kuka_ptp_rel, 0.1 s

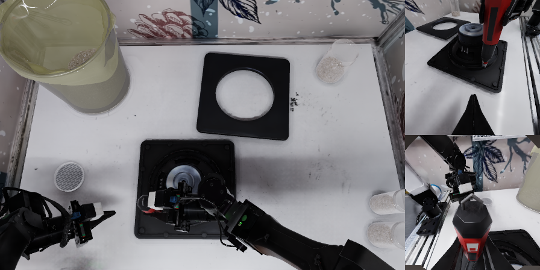R joints 55 103 47 37 -32 -6, 199 131 156, 3 97 -25, 100 -5 -7, 32. L joints 31 80 29 -54 59 107, 186 247 81, 31 -80 -51, -93 -37 2, 0. Camera 147 2 848, 31 1 -95, 0 -100 -1

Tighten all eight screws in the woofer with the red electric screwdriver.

R: PTP_REL {A1 -0.01, A2 0.09, A3 0.04, A4 -0.04, A5 0.08, A6 -0.02}
R: GRIP(0.0)
